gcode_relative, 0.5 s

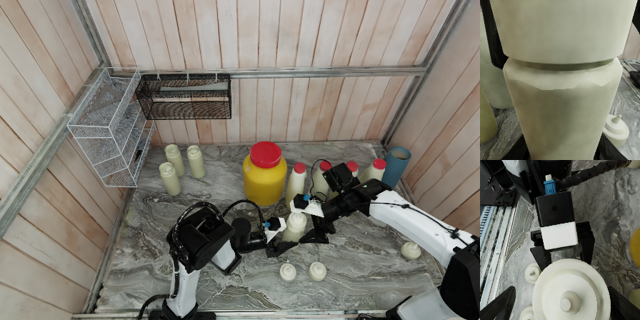R 238 -44 180, -10 72 -69, 100 6 -7, 93. L 246 -28 102, 21 -97 -8, -98 -21 -1, 57. Camera -139 101 911, 66 4 -75, 3 -100 -3

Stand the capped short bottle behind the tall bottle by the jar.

T1 G91 G1 X0.1 Y0.1 Z-0.2 A0.1 B-0.1 C0.1 S93.3
T2 G91 G1 X0.0 Y0.0 Z0.0 A0.0 B0.0 C0.0 S15.6
